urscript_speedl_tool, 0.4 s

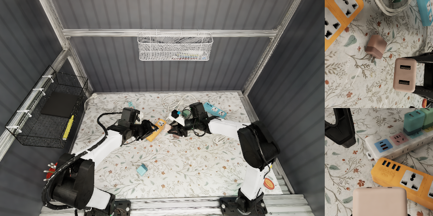R 45 749 470, -88 47 6, 13 10 99, 40. L -47 722 446, 66 63 40, 65 -75 11, 46. Camera 874, 0 77 64, 100 0 0

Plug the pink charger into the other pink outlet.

speedl(in_tool([0.019, 0.000, 0.014, 0.00, 0.09, 0.01]), a=5) # right
rq_move(255) # right
speedl(in_tool([-0.017, 0.018, 0.000, -0.15, -0.04, -0.04]), a=5) # left
rq_move(133) # left
